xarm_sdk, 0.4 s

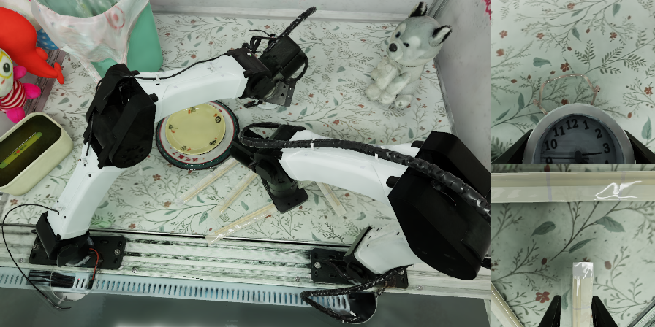R 148 -144 35, 9 -15 -98, -86 -50 0, 28. L 423 -95 69, 59 -9 -80, -19 -98 -3, 82. Camera -98 -76 717, 43 3 -90, 6 -100 -1
right.set_servo_cartesian([148.1, -144.1, 35.1, -179.8, -9.9, -59.9])
right.set_gripper_position(264)
left.set_servo_cartesian([423.3, -95.5, 68.7, -177.9, -36.8, -12.2])
left.set_gripper_position(765)

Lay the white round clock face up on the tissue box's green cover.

right.set_servo_cartesian([148.1, -144.1, 35.0, -179.7, -9.9, -59.9])
right.set_gripper_position(266)
left.set_servo_cartesian([423.7, -94.9, 96.7, -179.6, -38.9, -11.1])
left.set_gripper_position(652)
